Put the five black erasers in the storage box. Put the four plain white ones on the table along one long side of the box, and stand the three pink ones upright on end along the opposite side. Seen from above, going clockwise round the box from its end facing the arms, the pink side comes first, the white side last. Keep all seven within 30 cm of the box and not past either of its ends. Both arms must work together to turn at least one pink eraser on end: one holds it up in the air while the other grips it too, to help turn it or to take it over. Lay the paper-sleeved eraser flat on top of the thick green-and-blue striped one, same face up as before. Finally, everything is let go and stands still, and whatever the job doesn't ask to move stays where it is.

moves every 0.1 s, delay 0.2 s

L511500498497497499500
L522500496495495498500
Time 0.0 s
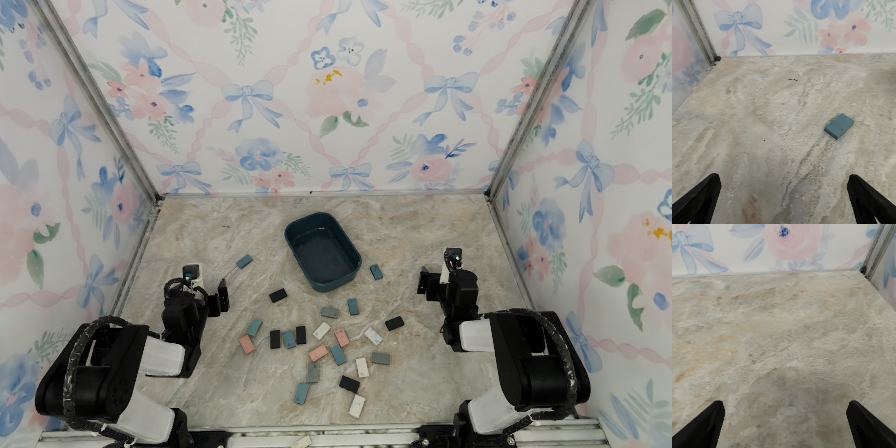C550 R572706381506543590600499494090 L415707372488536593599507510090

L533498495492491497500
L534495496492487496500
L531498495490483496472
L527504491487481496472
L525508489486479497485
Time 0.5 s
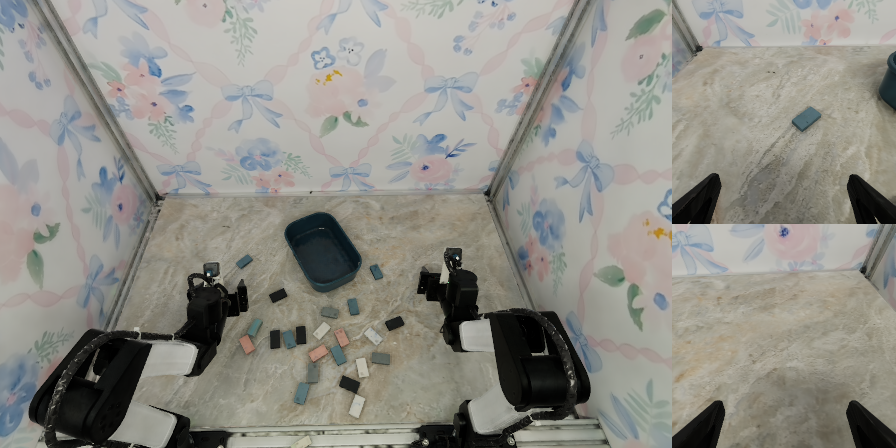C550 R572706381506543590600499494090 L431706371488544589599504512077

L524509488486479497500
L525513487485479497500
L524516485484480498500
L523516485485481498500
L519515485487482499500
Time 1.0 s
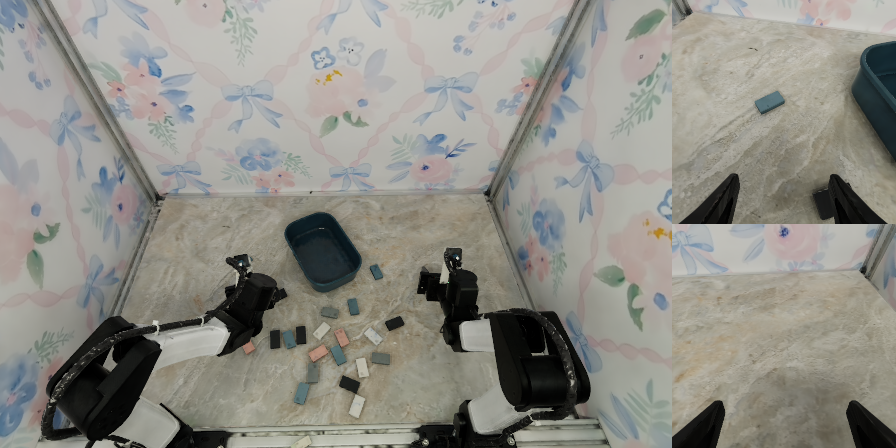C550 R572706381506543590600499494090 L449707370478558579596499527062

L510512486490484500500
L505512488491486501500
L502511491493488501500
L503509494494490501500
L504508495495492502500
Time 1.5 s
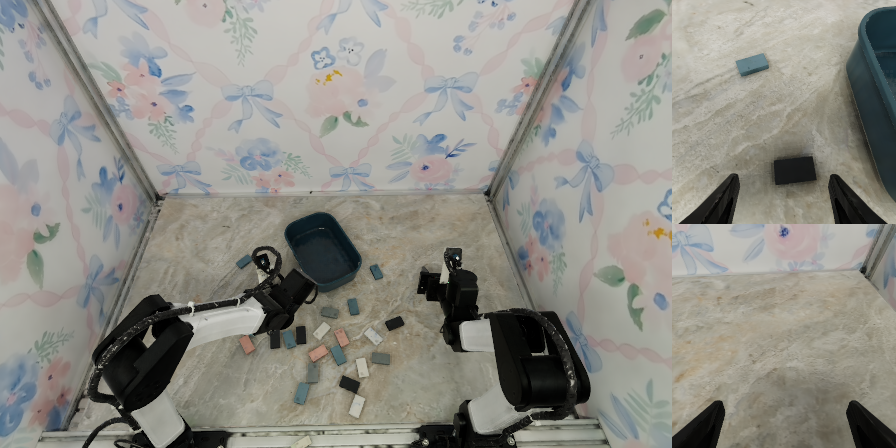C550 R572706381506543590600499494090 L459711368471569567591498541062

L504506496496494502500
L501504496497496502500
L498505497498497502500
L498506498498497502500
L499508500498498502500
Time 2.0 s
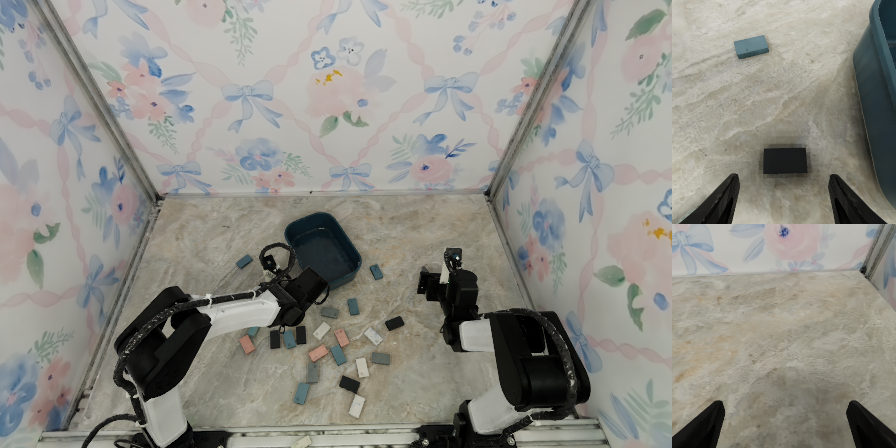C550 R572706381506543590600499494090 L462713367468571562588498547062

L500509501497498502500
L500506501498498502500
L500503501
hold
L498501499
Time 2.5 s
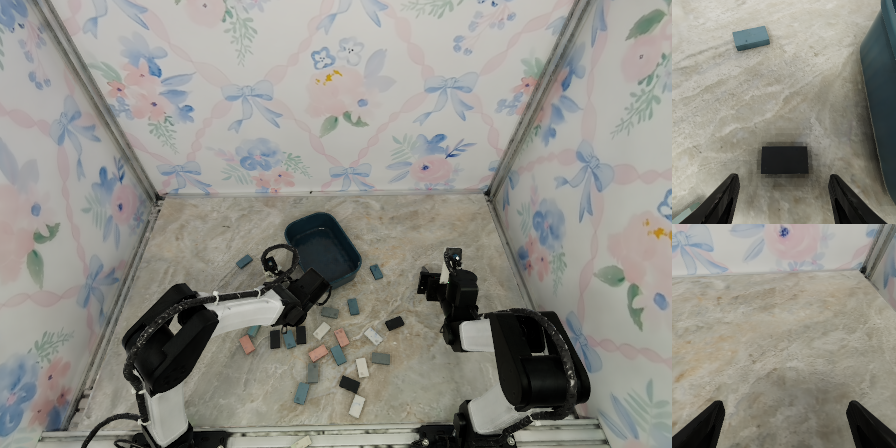C550 R572706381506543590600499494090 L462716368468572561587499548062

L498501499
L498501499
L497500499
L498500499
hold
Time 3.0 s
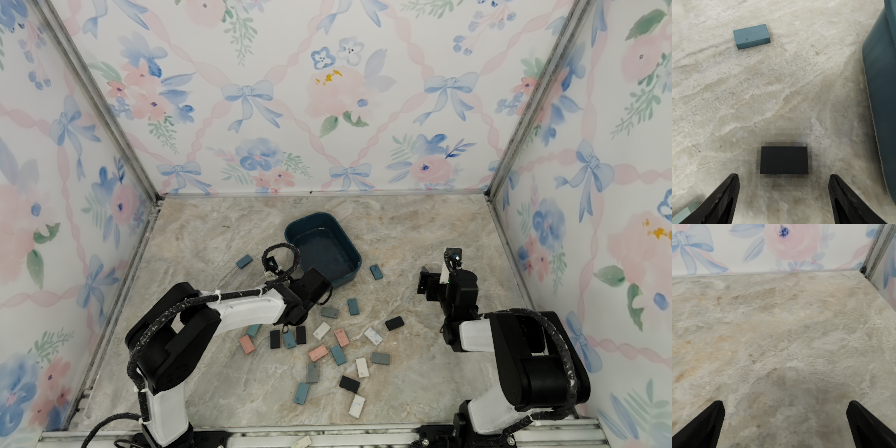C550 R572706381506543590600499494090 L462717368466573560587500549062

hold
hold
hold
hold
hold
L499505503
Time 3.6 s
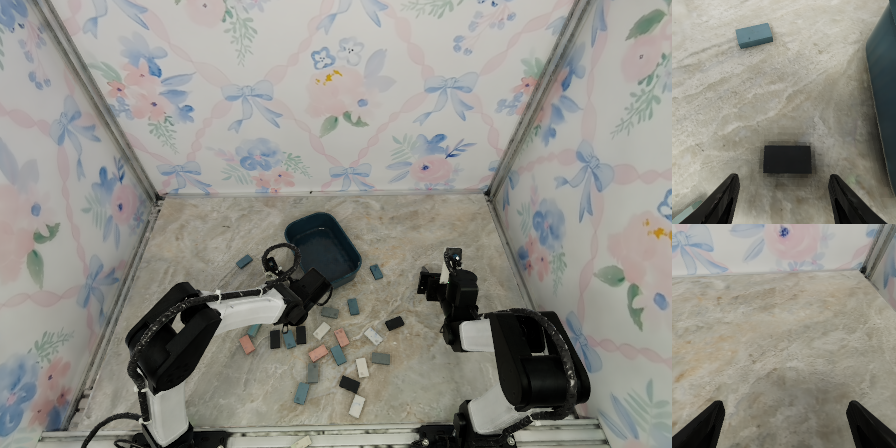C550 R572706381506543590600499494090 L462717367466573559587501549062

L499511506
L499511506
L499511506
L499509506
L497510506
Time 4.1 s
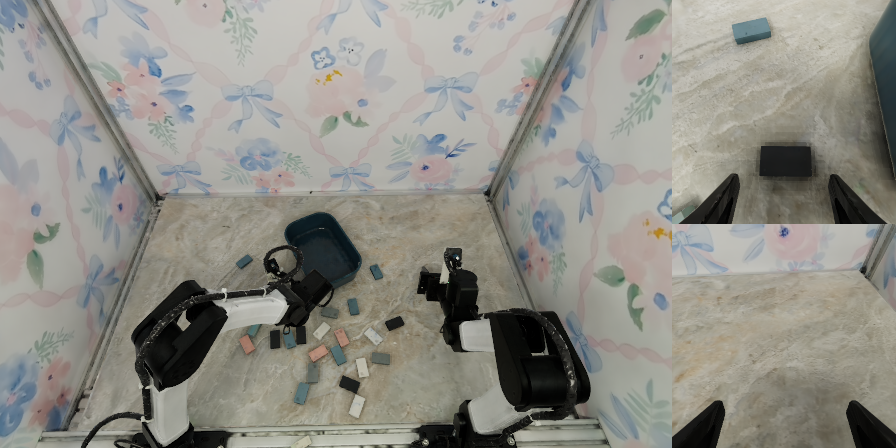C550 R572706381506543590600499494090 L462719368465573559587501549062

L495511505
L495510504
L495511503
L495512503
L494512502
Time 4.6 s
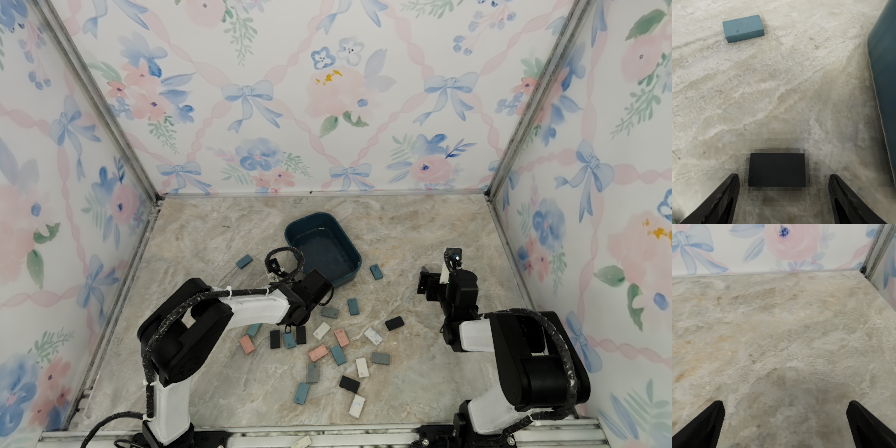C550 R572706381506543590600499494090 L463721370466572561587500549062

L494509501
L494507500
L494506499
L494506498
L494506498
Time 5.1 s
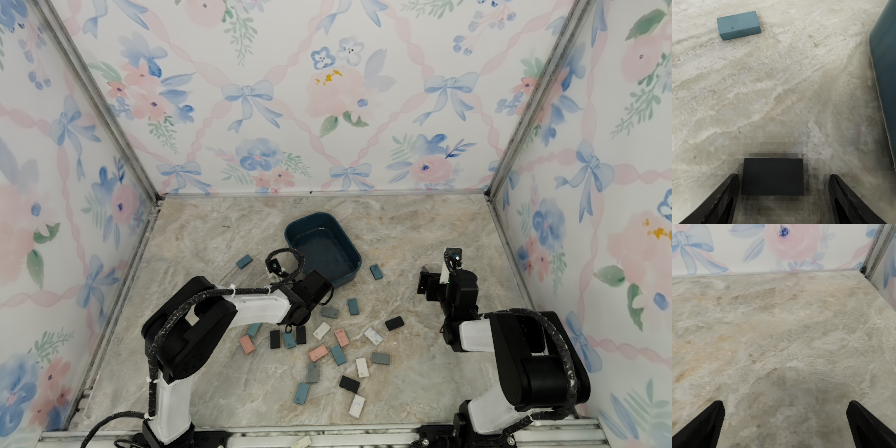C550 R572706381506543590600499494090 L463723371466572561587499549062

L494506498
L495505498
L498503499
hold
hold
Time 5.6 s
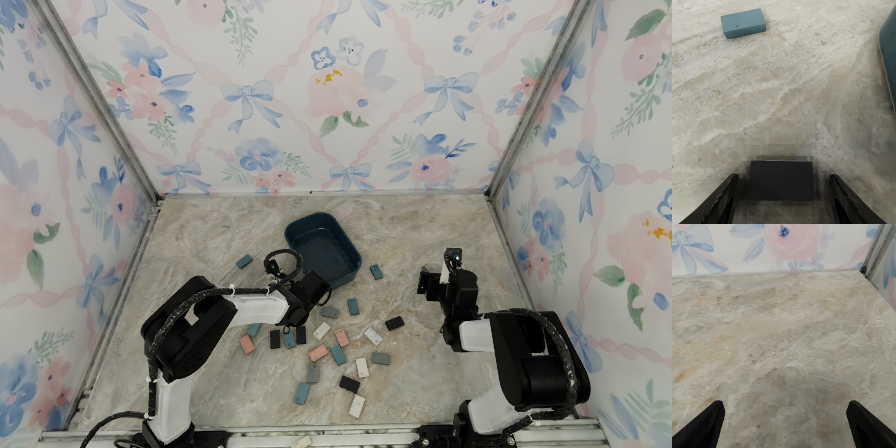C550 R572706381506543590600499494090 L461724371465572560587501549062

hold
hold
hold
hold
L500500500500500500469
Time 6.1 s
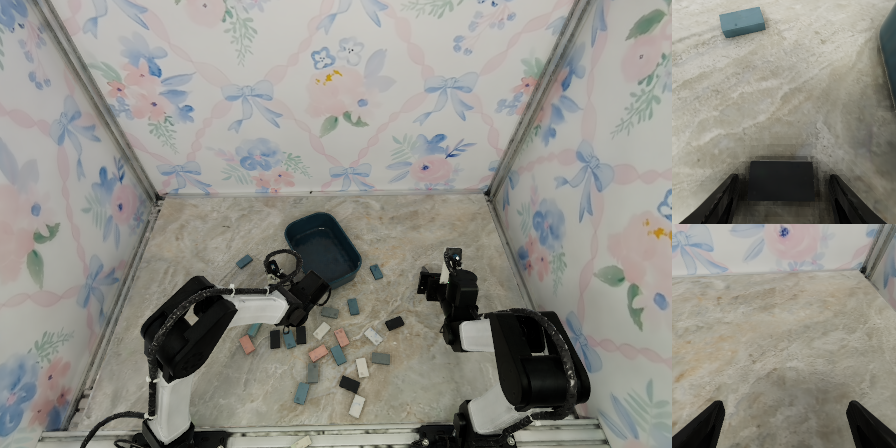C550 R572706381506543590600499494090 L461724371466572560587501549062

L500500500500500500469
L499500500500500500483
L499500500500500500488
L499500500501500500488
L500499500501500500488
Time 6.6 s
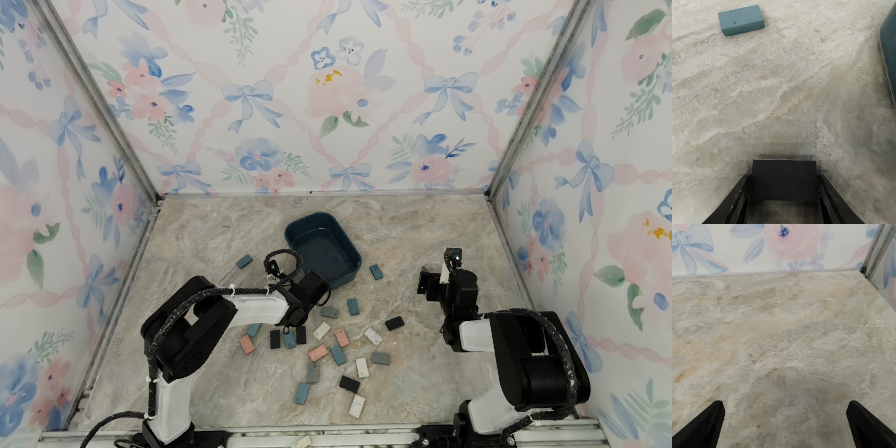C550 R572706381506543590600499494090 L461725370466572560587501549043

L500489500
L500479500
L500465501
L502452503
L507443511502500498490
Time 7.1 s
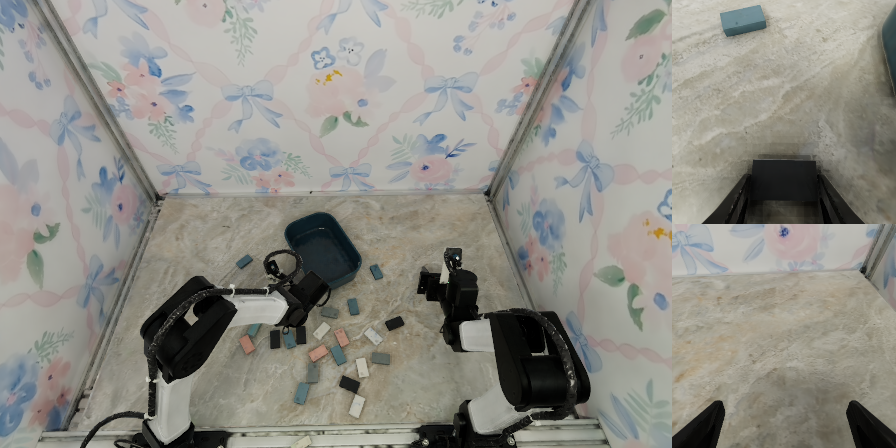C550 R572706381506543590600499494090 L460724370465573559587503549043

L508442514502500498490
L508448517
L507454518
L509459522
L511465525
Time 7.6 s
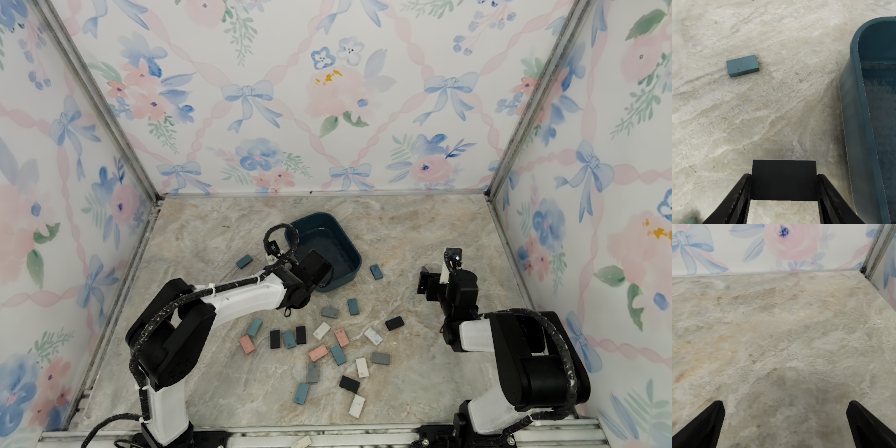C550 R572706381506543590600499494090 L465705377467572561587498549043

L512477527497501503490
L512485528496502503490
L513489529497502503490
L515490531497502503490
L517493533498502502490
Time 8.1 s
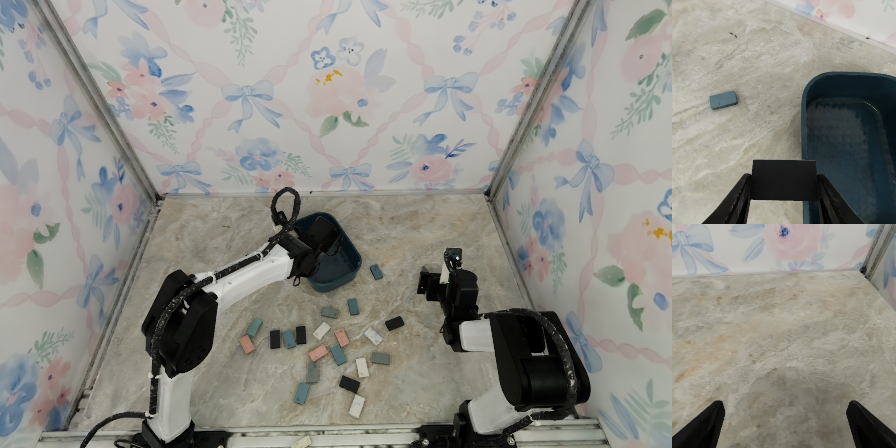C550 R572706381506543590600499494090 L470695390467571562587497549043

L517498534498502502490
L515505532498502502490
L514510532498501502490
L514516529498501502490
L514520528498501502490
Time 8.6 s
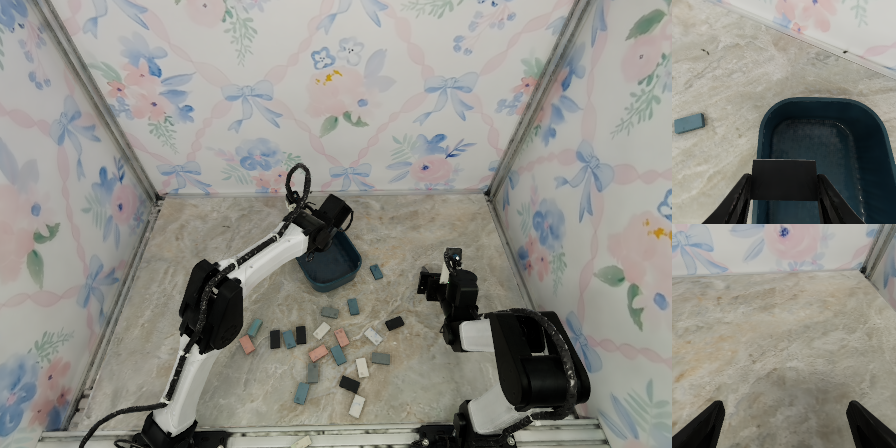C550 R572706381506543590600499494090 L477695405468571563588498548043

L511527522498502502490
L509531519498502502490
L506534514
L507530513
L506521510
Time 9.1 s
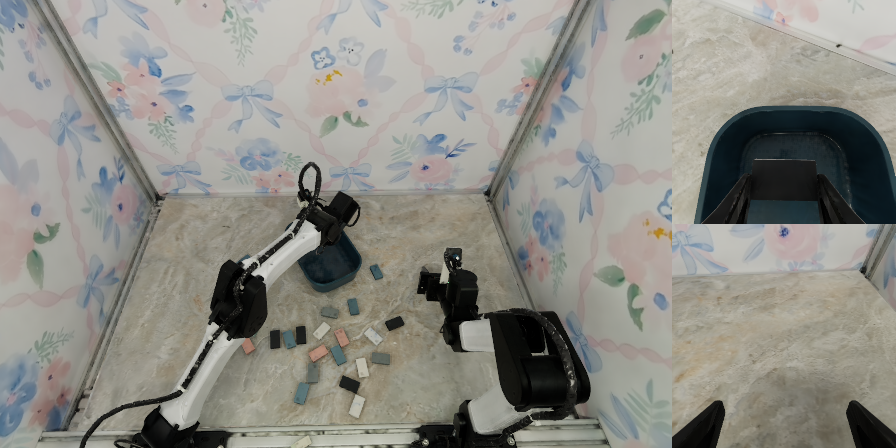C550 R572706381506543590600499494090 L482707415467572561588501547043

L506515509502500498490
L506510509503500497490
L506509508504500497490
L505510507503500497490
L503513504
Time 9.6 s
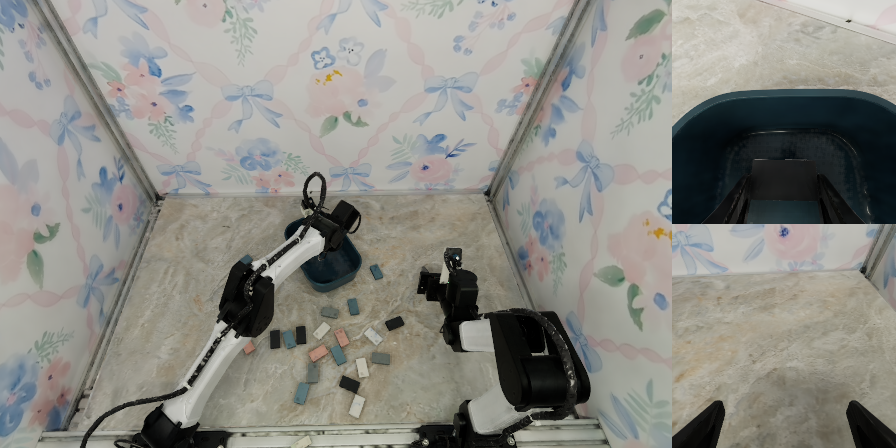C550 R572706381506543590600499494090 L482716416467572560589502546043

L503510504
L502511504
L503510504
L502511503
L502510502
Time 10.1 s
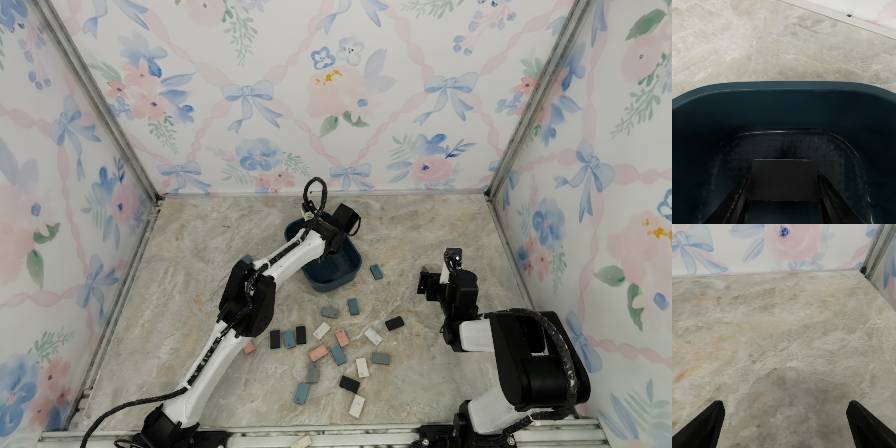C550 R572706381506543590600499494090 L483720417468572561589501546043

L502509502
L502505503
L502503503
L502503502
L502502502
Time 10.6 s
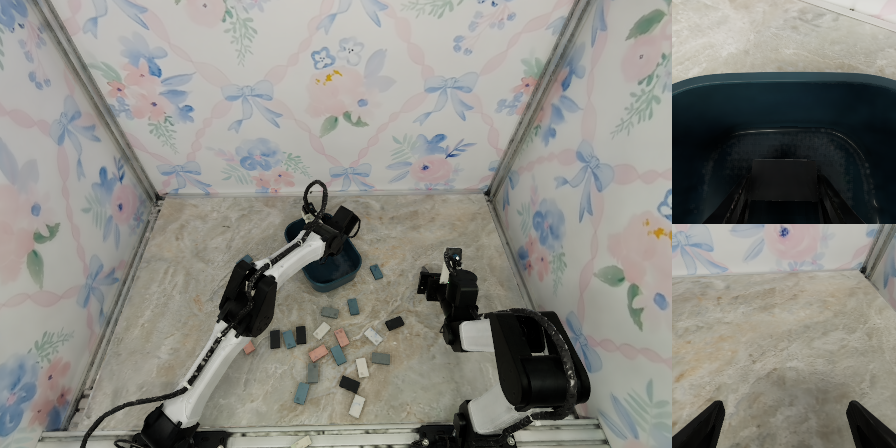C550 R572706381506543590600499494090 L483722417468572561589501546043

L502502502
L501502501
hold
L501498501
L501497501
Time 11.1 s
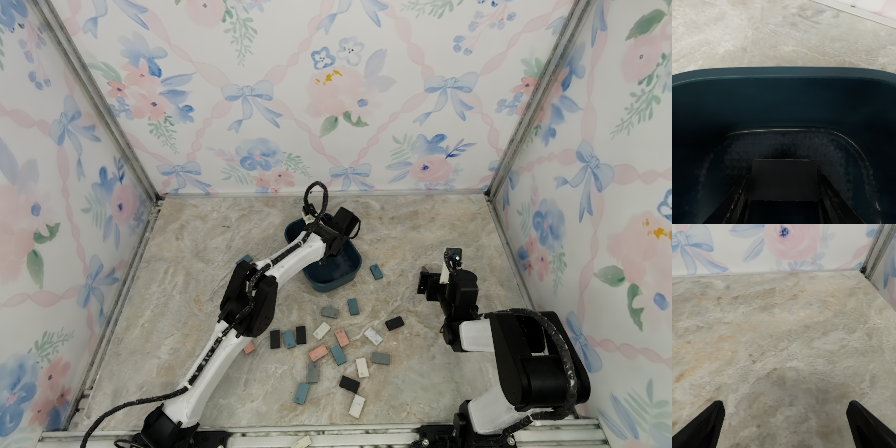C550 R572706381506543590600499494090 L483723417468572561589501546043

L501497501
L501497501
L501497501
L500498501
hold
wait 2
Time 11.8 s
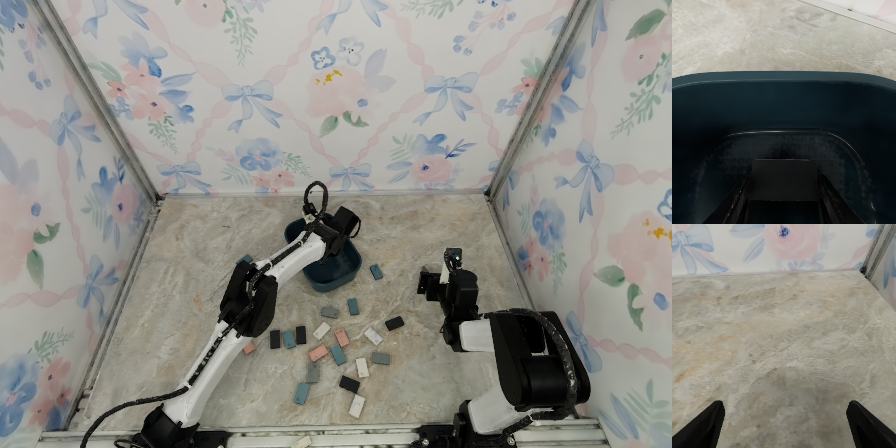C550 R572706381506543590600499494090 L483722417468572562589500546043

L499500499500500501514
L500500500500500501514
L499500500500500501511
hold
L499502498
L499502498
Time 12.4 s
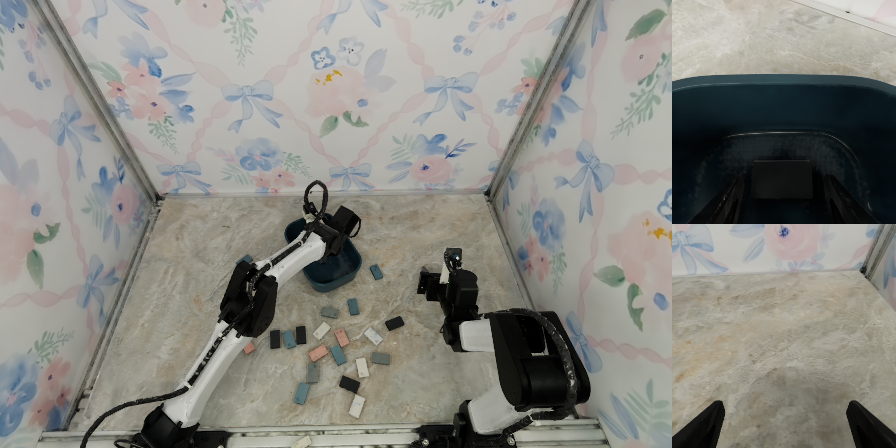C550 R572706381506543590600499494090 L483722418468572562589499546056

R497500497498499500500 L498491498
R495500495496498500500 L498481498
R491500491492496501500 L498467498
R488499488490495501500 L499455499
R484499487488494501500 L494452495503500502500
R483502486486493500500 L490456490504501503500
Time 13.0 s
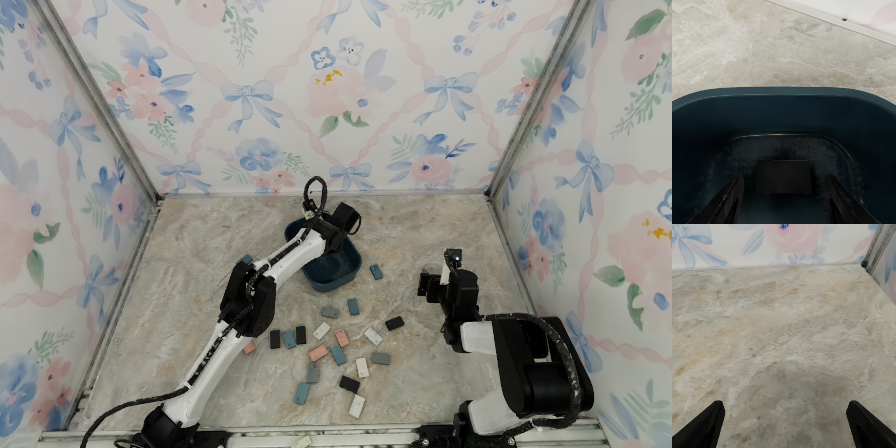C550 R571706379505548588600499495090 L484714418469571562589499546056

R483505484484493500500 L482462482504502506500
R484507482483493500500 L482447485509504503500
R483507481483493500500 L482436488514505499500
R483507480483493499500 L481435490516506497500
R483507480483493499500 L477445489514506496500
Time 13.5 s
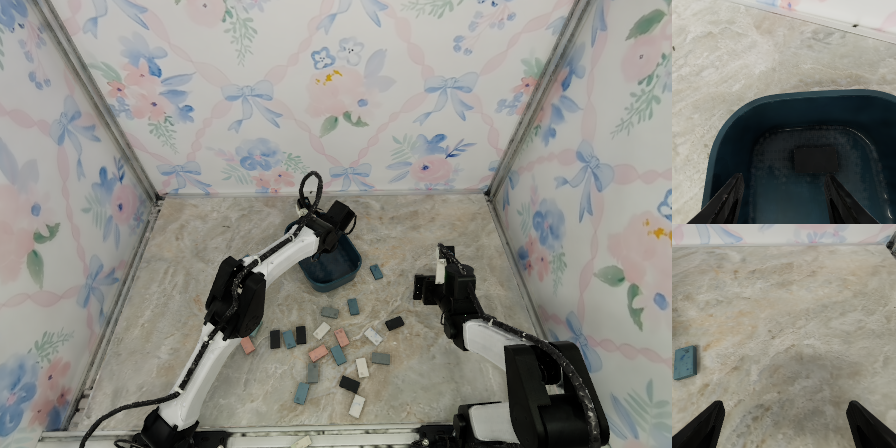C550 R565705374498560580600499503090 L476707410465571562590508542056

R484506480483493499500 L474456488511506496500
R485505480484493498476 L472466486507506496500
R485504479484493498476 L473472483504508495500
R484504479484492498488 L475475481502509494500
R485503479484492498500 L476478479501510493500
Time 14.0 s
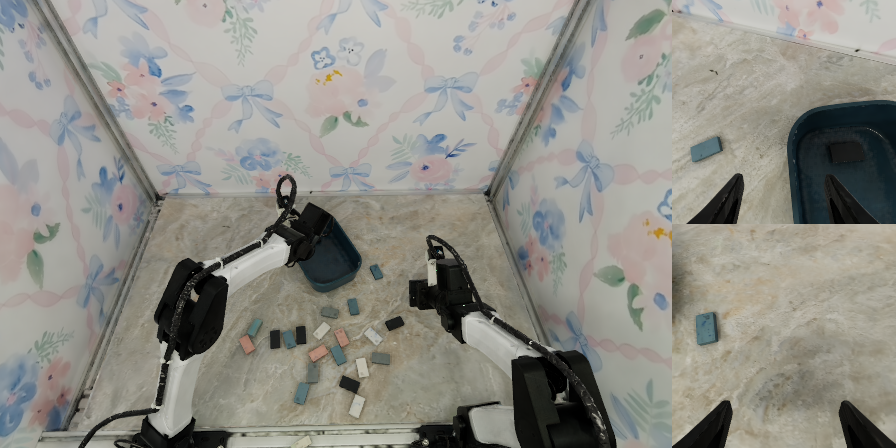C550 R560707369494572569600499510073 L465698402468567567593506537056

R485503479485493498500 L477481479500510492500
R485504478484493497500 L477485478498510492500
R485506477484493497500 L477488477497510493500
R486507478483493497500 L478490476496511493500
R487509478483493496500 L478493475496511494500
